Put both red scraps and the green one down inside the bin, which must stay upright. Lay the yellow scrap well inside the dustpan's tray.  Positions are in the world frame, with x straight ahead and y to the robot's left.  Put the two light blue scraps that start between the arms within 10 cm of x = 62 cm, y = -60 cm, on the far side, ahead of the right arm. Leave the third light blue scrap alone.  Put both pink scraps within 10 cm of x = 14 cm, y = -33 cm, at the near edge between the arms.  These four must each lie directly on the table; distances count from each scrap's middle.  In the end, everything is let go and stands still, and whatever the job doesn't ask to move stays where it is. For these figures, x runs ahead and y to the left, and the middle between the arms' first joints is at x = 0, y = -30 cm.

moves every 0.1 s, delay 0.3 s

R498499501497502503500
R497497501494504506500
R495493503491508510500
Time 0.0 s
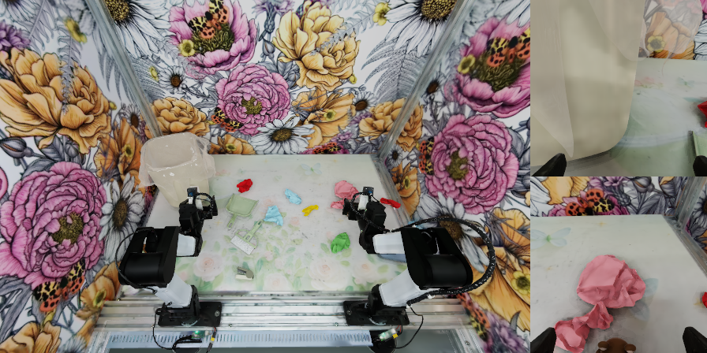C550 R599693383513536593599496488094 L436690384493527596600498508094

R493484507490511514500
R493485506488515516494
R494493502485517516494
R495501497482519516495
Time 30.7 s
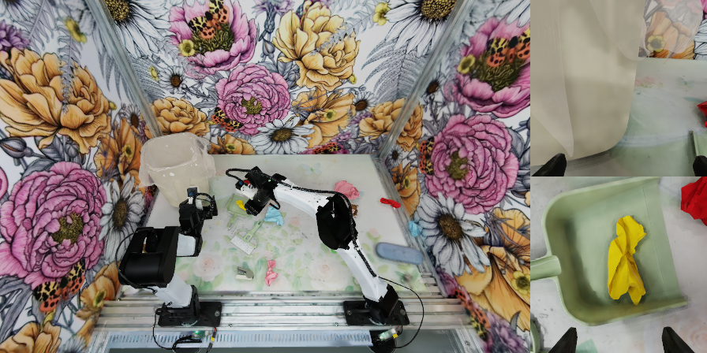C550 R493703381463590521553502585069 L436690384493527596600498508094

R525486494506497506513
R533488490505497505506
R526481497506498506500
R519479501508498506512
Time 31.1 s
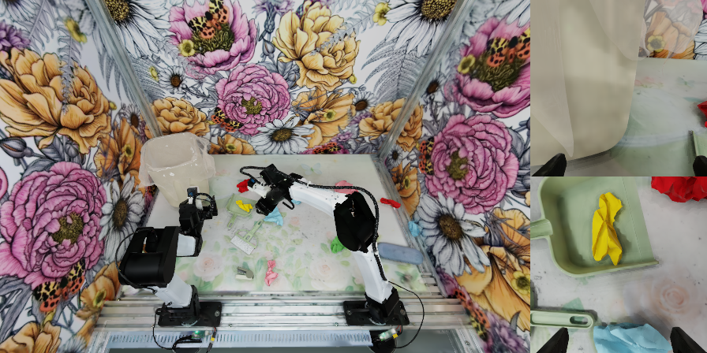C550 R503702378461590522552502585082 L436690384493527596600498508094

R515482500507497506512
R515487497506497505507
R514488498505498504500
R512487499505498504500
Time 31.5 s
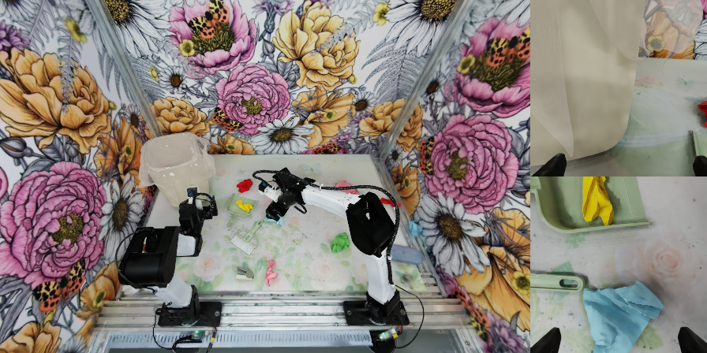C550 R512702376460589523552501585093 L436690384493527596600498508094

R508485500505498504500
R507486499505498504500
R507486499505498504500
R508487499504499504500
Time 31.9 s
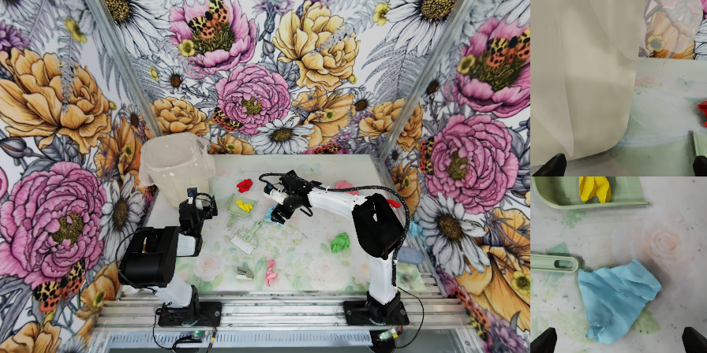C550 R517703374460588523551501586093 L436690384493527596600498508094

R508487500504499504500
R505486500504499504500
R503486500504499504500
R500485501504499504500
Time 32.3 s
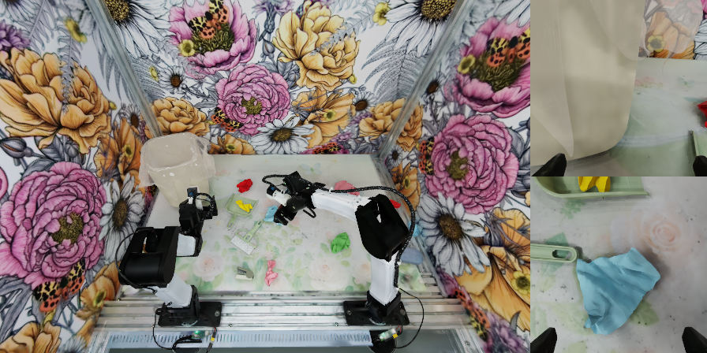C550 R520704374459588523551501586093 L436690384493527596600498508094

R500485501504499503500
R500486501504499503500
R500486501504499503500
R500487501504499503500
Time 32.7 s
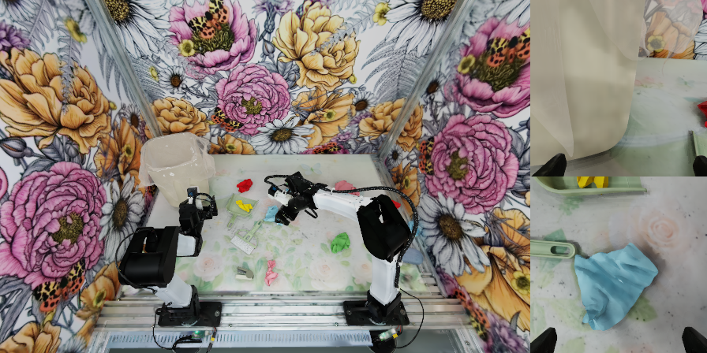C550 R520704374458588523551501586093 L436690384493527596600498508094

R500492501502499502500
R500498501
R500502500
R500503500
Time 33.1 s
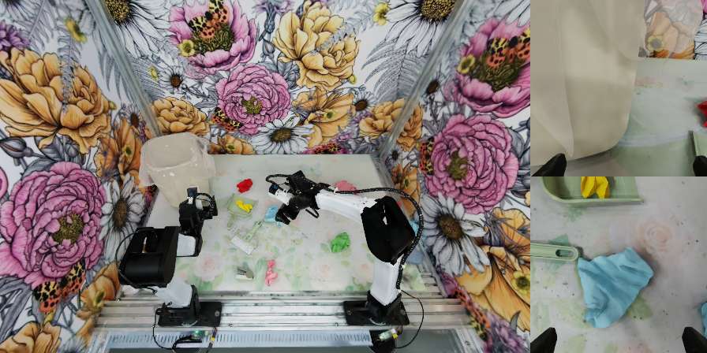C550 R520699374456586526550499587093 L436690384493527596600498508094

R500503499
R500503500
R500503500
R500503500
R500503500
R500503500
R500502500
R493515502
R486528504
R485530504
R482532506
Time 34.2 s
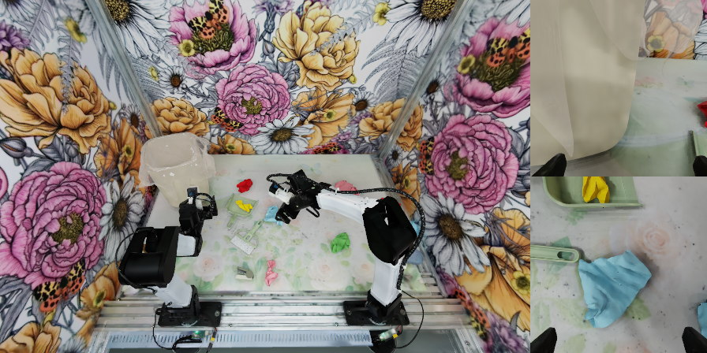C550 R520700374455586526550499587093 L436690384493527596600498508094

R479529508
R480525510502502501500
R483521511502502501500
R487510512503503501500
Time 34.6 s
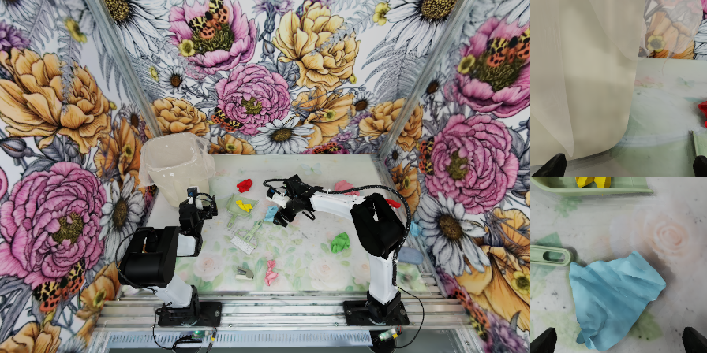C550 R517710375456587523548501587093 L436690384493527596600498508094

R489506511504503501500
R493505507502503500488
R495505504501502500488
R496505502501502500494
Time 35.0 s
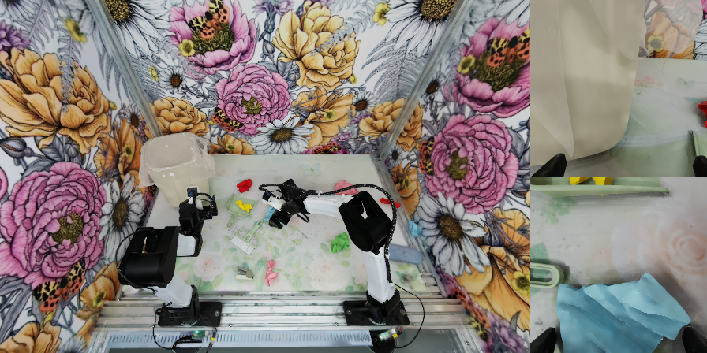C550 R513716377455586524549501587093 L436690384493527596600498508094

R497505501
R497504501
R497505500
R498505500500501499460
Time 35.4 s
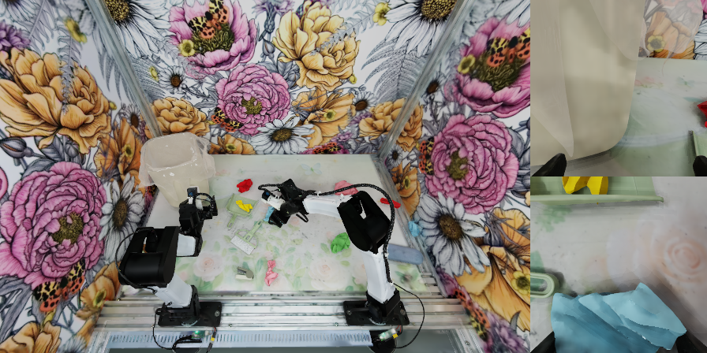C550 R513716378455585526549500587082 L436690384493527596600498508094

R499504500499501499460
R501505499499501498460
R502504499499501498460
R502504498499500498460
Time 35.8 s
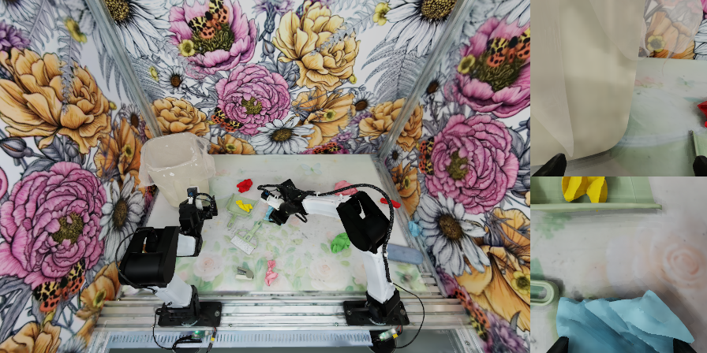C550 R511716378454585527550499587065 L436690384493527596600498508094

R502495498
R503486498
R505467499
R506448501
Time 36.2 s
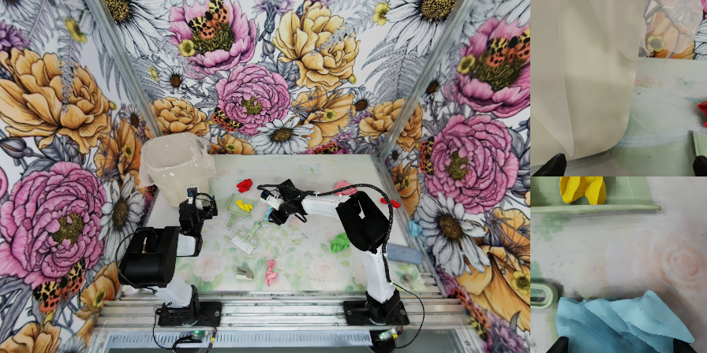C550 R511716378455585527550499586065 L436690384493527596600498508094

R512433511
R519422519503500503490
R517435516504499504490
R514454508503499503490
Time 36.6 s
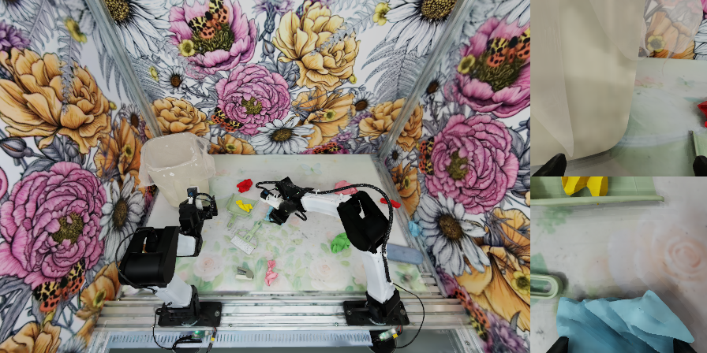C550 R512712378459588523551501586065 L436690384493527596600498508094

R507473497502497502490
R501479494501496503490
R498477497503496504490
R497476498503497504490
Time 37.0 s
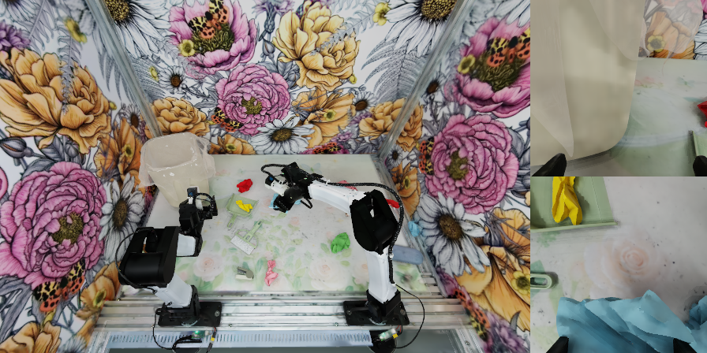C550 R518701383460588525553500585065 L436690384493527596600498508094

R497476500504497504490
R498480501504498504490
R498488502503499503490
R499497502
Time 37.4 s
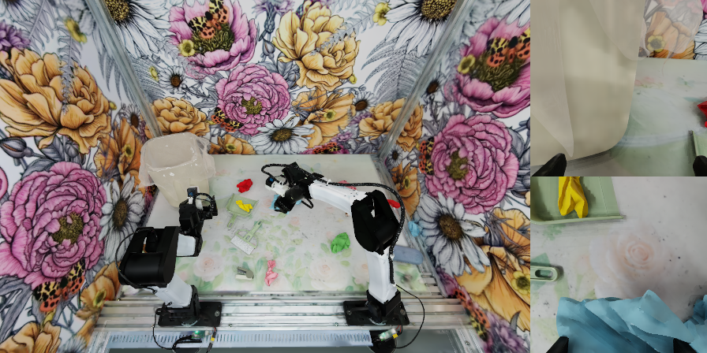C550 R518698382458588525551500586065 L436690384493527596600498508094

R500503501
R500504502
R500504501
R500504501
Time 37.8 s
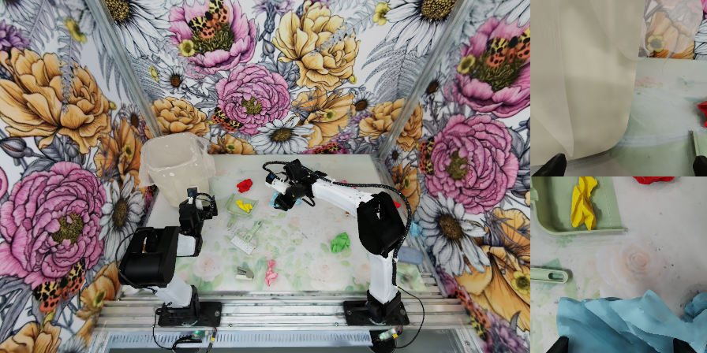C550 R517694382456586526550499587065 L436690384493527596600498508094

R500504500
R501505500
R501505499
R501505499
R501505499
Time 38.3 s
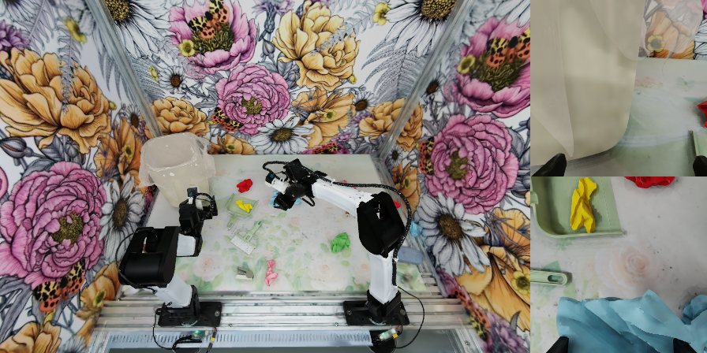C550 R516694383455585527550499587065 L436690384493527596600498508094

R501504499
R501504499
R501503499
R501502500
R501502500
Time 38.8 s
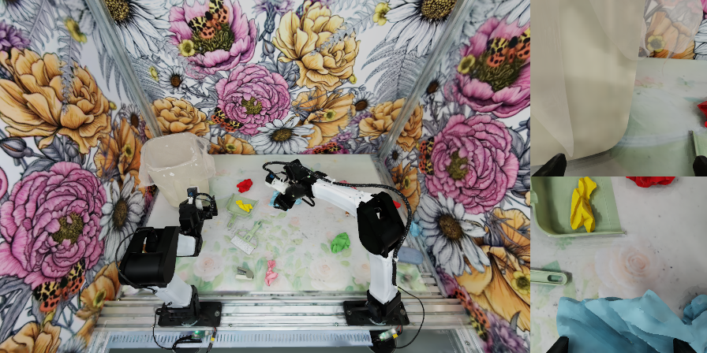C550 R517695382455585527550499587065 L436690384493527596600498508094

R511499510500502499490
R522495520500504499490
R520495519500503499490
R525492524500504499490
R525490525501503500490
R527490527501503500490
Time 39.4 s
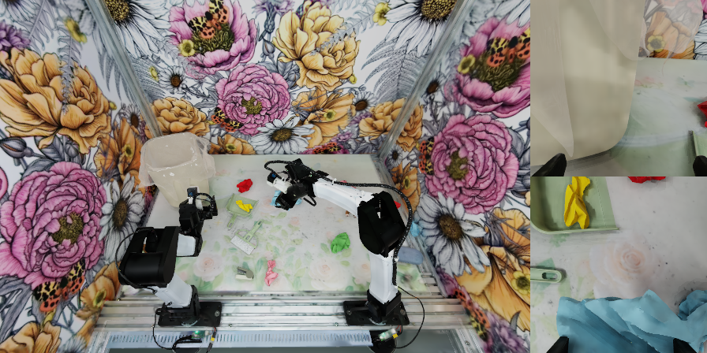C550 R521694386457586528553499585065 L436690384493527596600498508094

R531490530500504500490
R532491531500504500490
R530492528500503500490
R530493526500502500490
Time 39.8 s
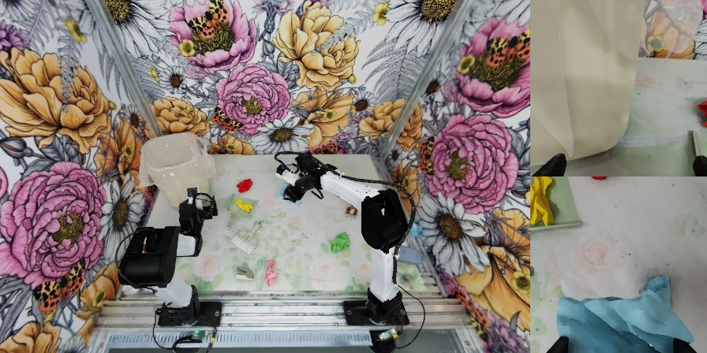C550 R530692394459585532558497581065 L436690384493527596600498508094

R530494526500502500490
R529494527500503500490
R530496528500503501490
R530497528500503501490
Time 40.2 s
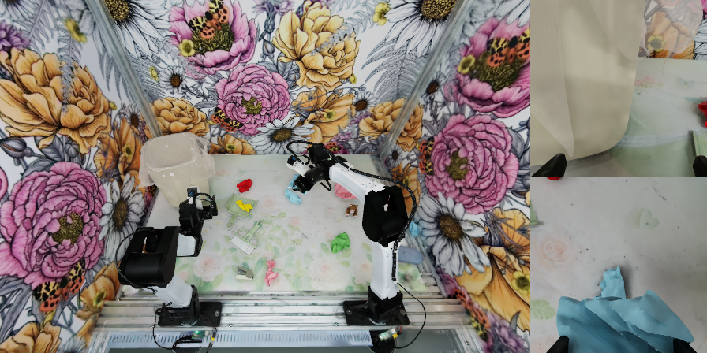C550 R541690404461585536563496578064 L436690384493527596600498508094

R530498527500503501490
R530501527500503501490
R530503527500503501490
R529504526500503501490
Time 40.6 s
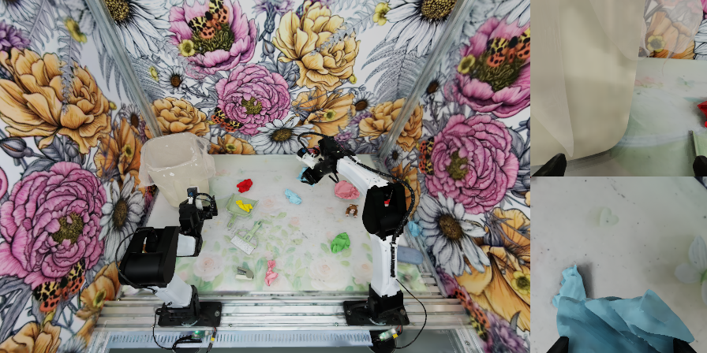C550 R551689414463584540568495573064 L436690384493527596600498508094

R530507526500503501490
R531508527500503501490
R530508526500503501490
R528514525500502502490
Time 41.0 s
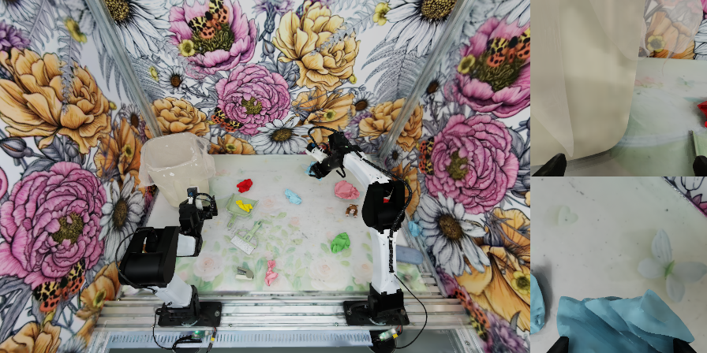C550 R562691424465583543572495569064 L436690384493527596600498508094

R526519522499502502490
R523522520498502502490
R516528514497500501490
R508530507496499501490
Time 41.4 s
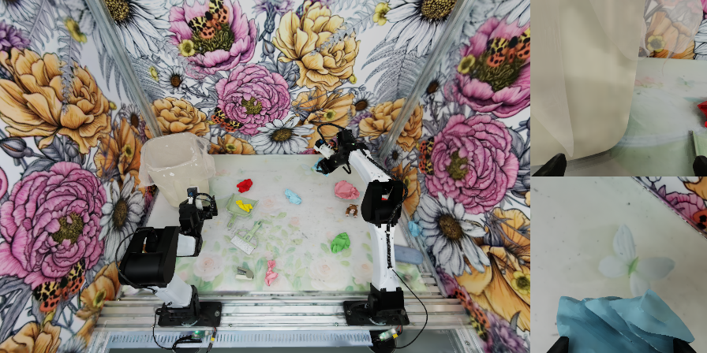C550 R572696433467583546576494565064 L436690384493527596600498508094

R503529501495498501490
R500524501496498501490
R501516502
R501512501
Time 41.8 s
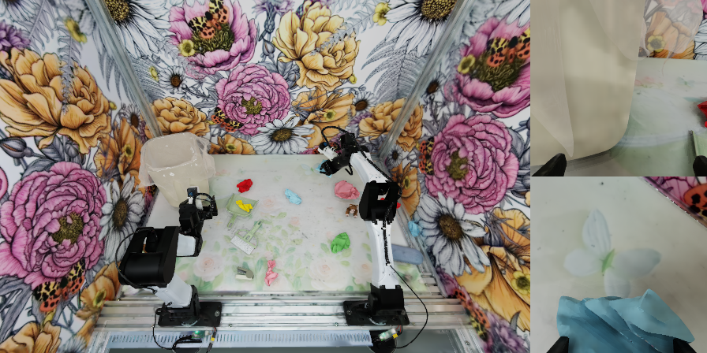C550 R576706437468584543577497564064 L436690384493527596600498508094

R501509501499499501490
R501509501
R501512501498499501490
R501513501
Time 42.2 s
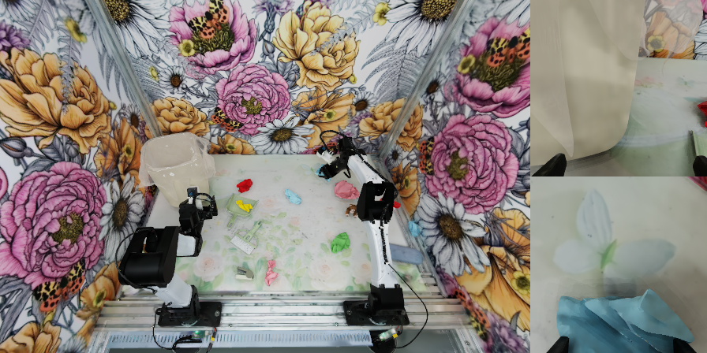C550 R576711437468585541577498564064 L436690384493527596600498508094

R501513501
R501511500
R501506500499498501490
R501506500499498501530
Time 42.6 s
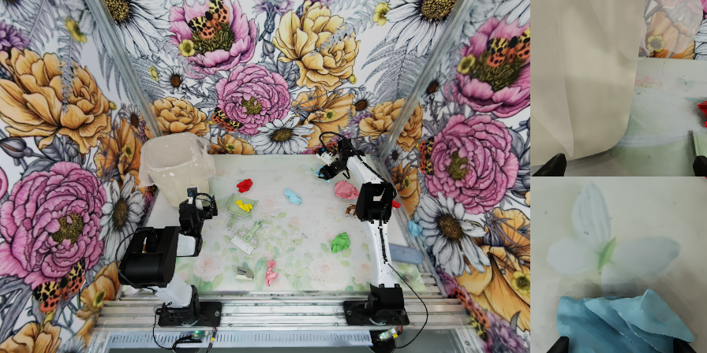C550 R576715437468586540577499564064 L436690384493527596600498508094

R501506499499499501530
R501503499499499501526
hold
hold
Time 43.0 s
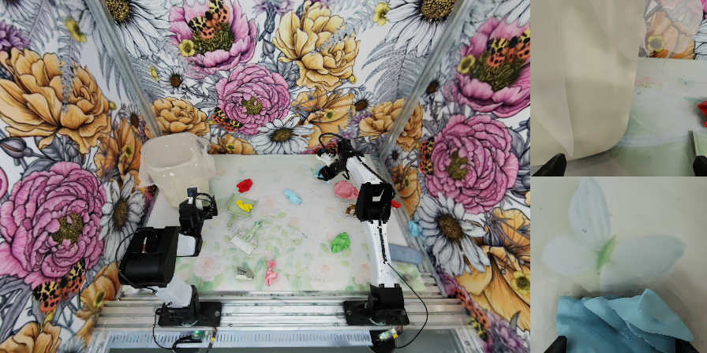C550 R576716437468586540576499565093 L436690384493527596600498508094

hold
hold
hold
hold
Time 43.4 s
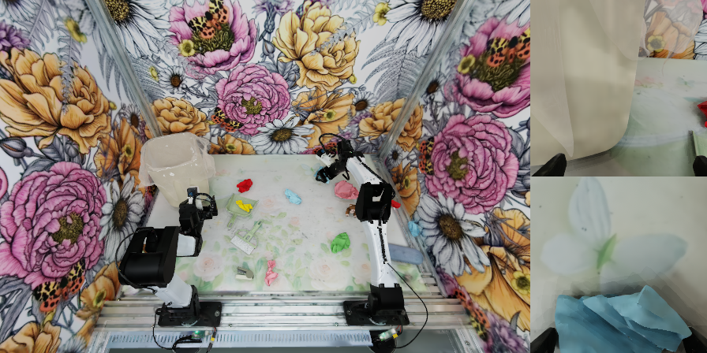C550 R576716437467586539576499565093 L436690384493527596600498508094

hold
hold
R500493500
R500486500501500500500
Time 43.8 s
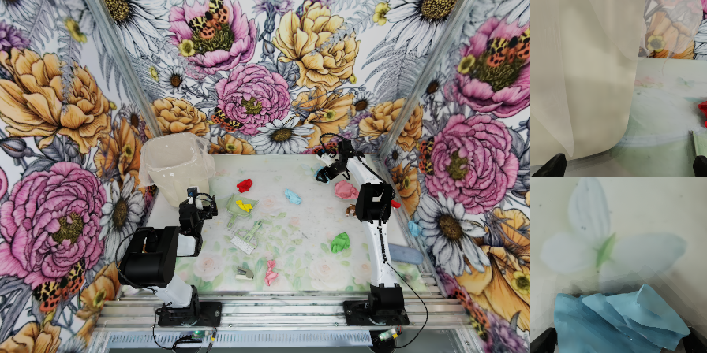C550 R577716437467586539576500565093 L436690384493527596600498508094

R500470500503501500500
R500457498505501500500
R509441489505498499500
R518426479506495498500
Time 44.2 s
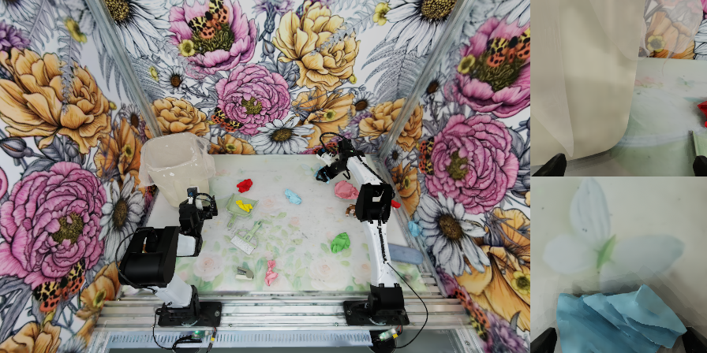C550 R577715437467586539576500565093 L436690384493527596600498508094

R517432483506495498500
R522446478504494498500
R522466472501491497500
R524480462497489496500
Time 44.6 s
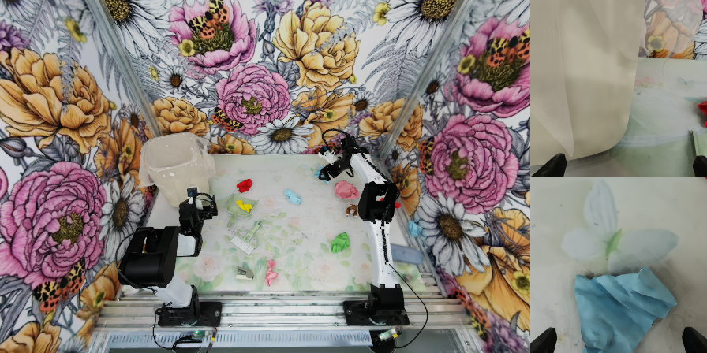C550 R580703433466586539574499567093 L436690384493527596600498508094

R517482470498491497500
R518479472500490497500
R519479470501489497500
R520481464499488497500
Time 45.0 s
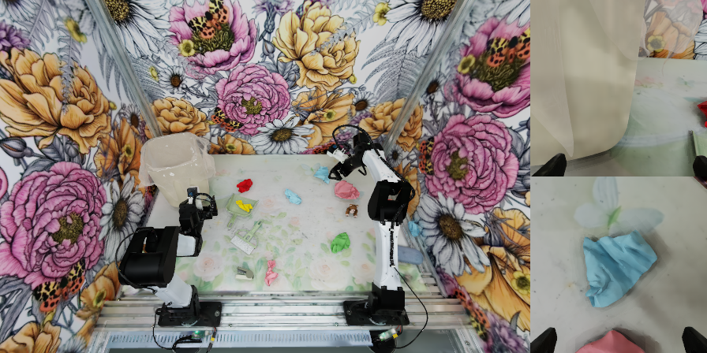C550 R589700425466588533569500572093 L436690384493527596600498508094

R517481471500490497500
R515482475501491498500
R510485477501492498500
R508487476500492498500
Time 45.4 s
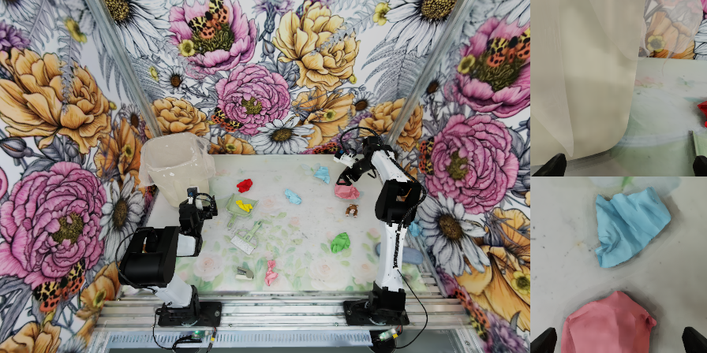C550 R596700418465590528563500578093 L436690384493527596600498508094

R508485480501493499500
R507484482501494499500
R505483484501495499500
R504483485501496499500
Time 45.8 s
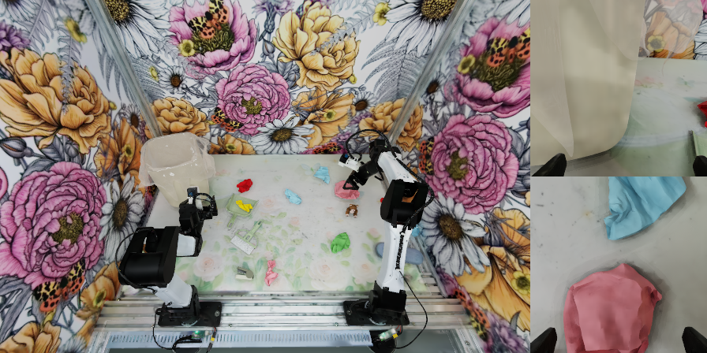C550 R600701413465590524557501582093 L436690384493527596600498508094

R503484485501496499500
R503484485501497499500
R504484485501497500500
R502484488
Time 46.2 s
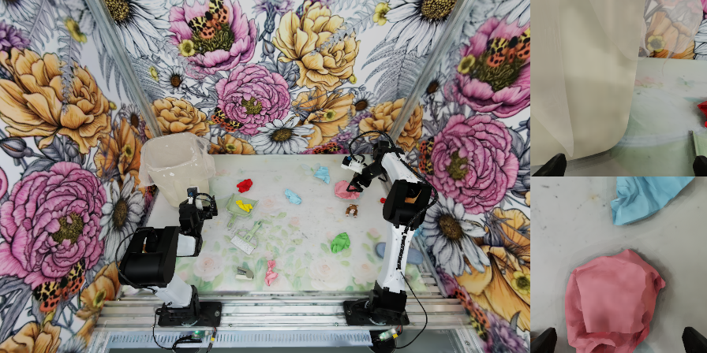C550 R602701410464591522554501584093 L436690384493527596600498508094

R500483490
R498483491
R496483491
R496483492
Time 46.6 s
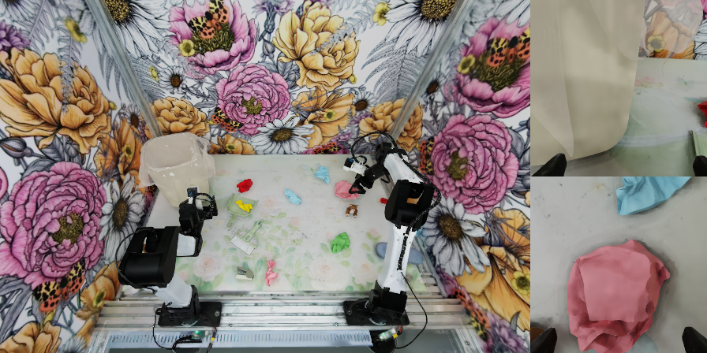C550 R604701409464591521552501585093 L436690384493527596600498508094

R497483492
R497483495
R498489497
R499497498
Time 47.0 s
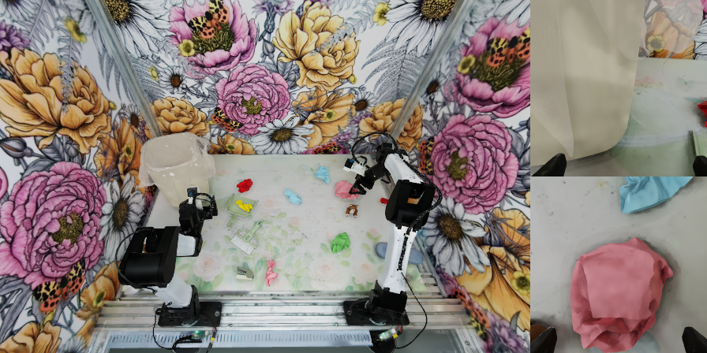C550 R604700407464591521552501586093 L436690384493527596600498508094

R499504498
R499506498
R500505499
R500503500
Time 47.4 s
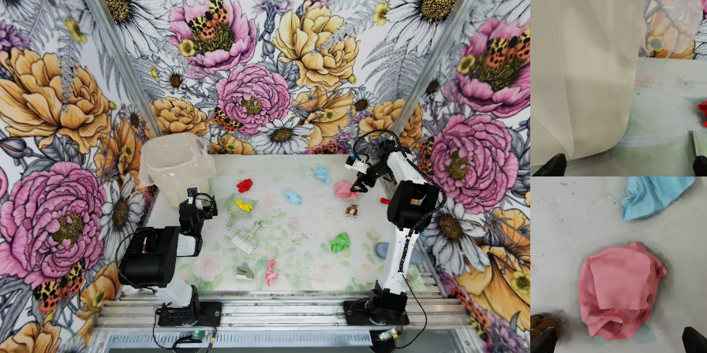C550 R603696407464590523552499586093 L436690384493527596600498508094

R500502501
R500502501
R500502501
R500502501
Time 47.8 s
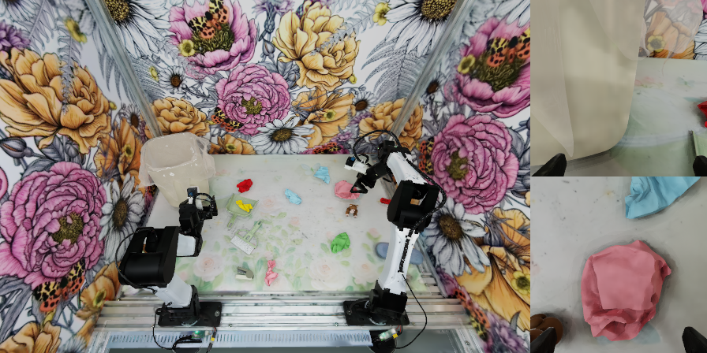C550 R603696406464591522552500586093 L436690384493527596600498508094

R500502501
R500502501
R500502501
R501502501
R501502501
R500502501
R498516502500497499500
R496531502500495499500
R496536501499494499500
R496545501498494500500
R495547503499494500500
R495541502500496500500
R495534502501497500500
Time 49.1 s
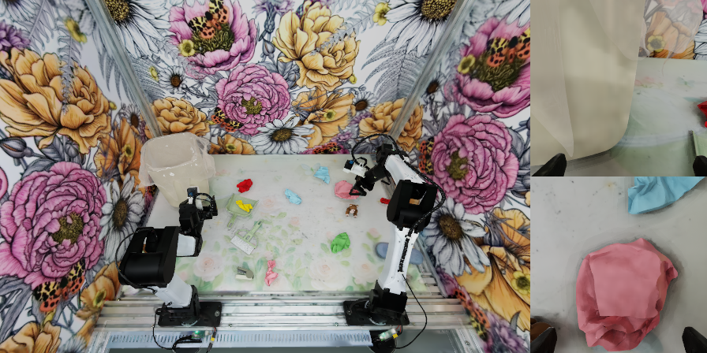C550 R603704406463591521548500587093 L436690384493527596600498508094

R496523503
R497517504
R497513502500499500493
R497512500499499500493
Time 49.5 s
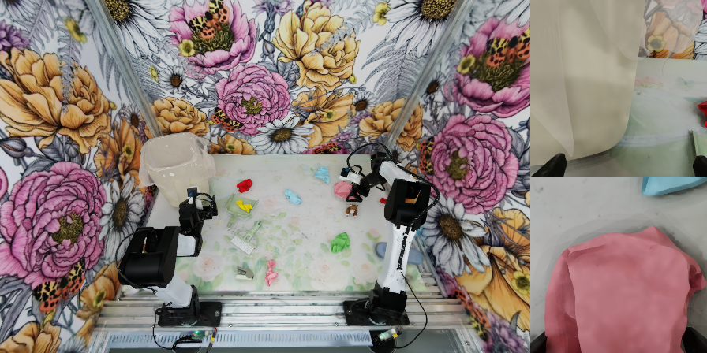C550 R602714406463591519546500589093 L436690384493527596600498508094

R496511498
R497510497
R497510496
R497510496
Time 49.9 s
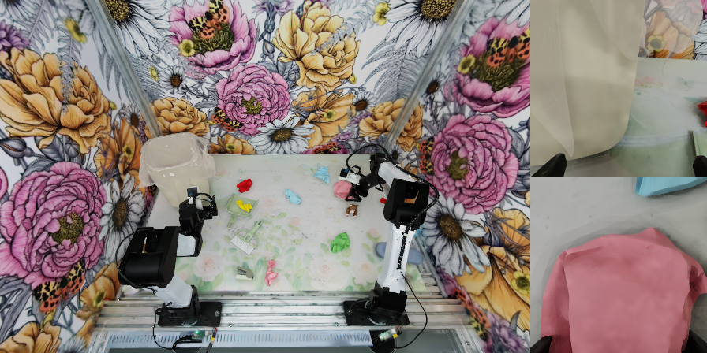C550 R602715408463591521546498589087 L436690384493527596600498508094

R498509496498499501460
R498506498498500500460
R499505498499500500460
R499505498499500500460
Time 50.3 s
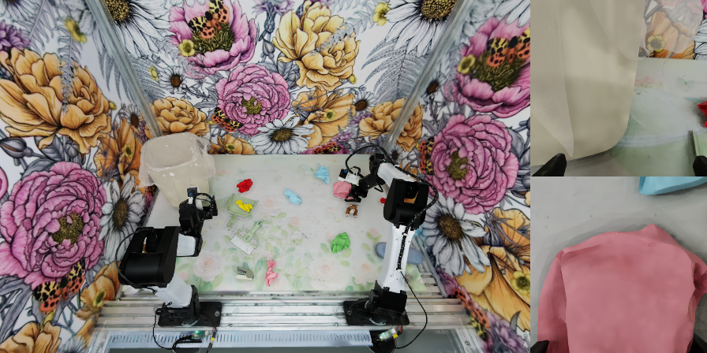C550 R602716407463590521545498589076 L436690384493527596600498508094

R499505498498500500460
R499496498
R499487498
R498468496
